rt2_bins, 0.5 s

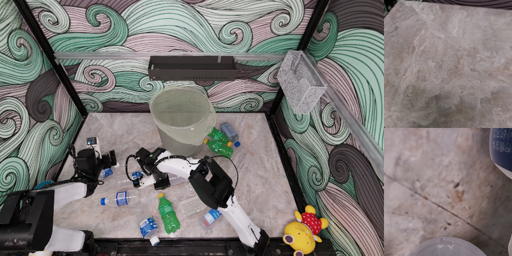R 281 63 17, 11 2 -99, 95 28 11, 48. L 384 335 112, 88 15 -46, 16 -99 -1, 94. Camera -128 -64 881, 65 -1 -76, -1 -100 1

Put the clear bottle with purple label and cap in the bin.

0 125 121 215 131 89 122 242 128 128 128 128 128 128 0
